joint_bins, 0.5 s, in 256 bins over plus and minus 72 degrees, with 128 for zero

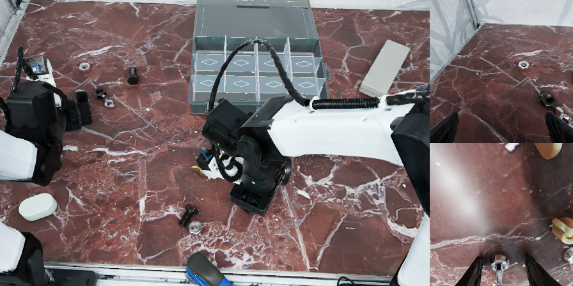R joints 53 103 60 -47 1 -13, 185 -66 14, 1 0 -100, 91 -41 1, 45. L joints 0 91 18 48 -16 -4, 364 346 67, 86 27 -42, 27 -96 -6, 95. Camera -124 -5 708, 53 3 -85, 5 -100 0

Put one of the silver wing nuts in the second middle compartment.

129 128 127 129 128 129 124 128 128 128 128 128 128 255
